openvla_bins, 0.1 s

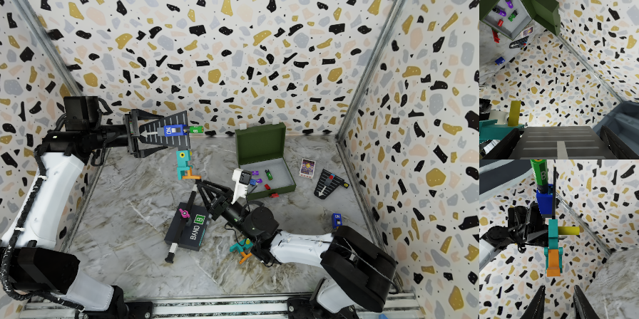R -98 73 675, -75 -65 11, 24 -11 96, 29. L -219 -74 677, 85 -13 50, -11 -99 -7, 77. Camera 884, 0 -64 -77

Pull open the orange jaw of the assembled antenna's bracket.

127 127 128 128 128 127 76 128 128 128 128 128 128 97
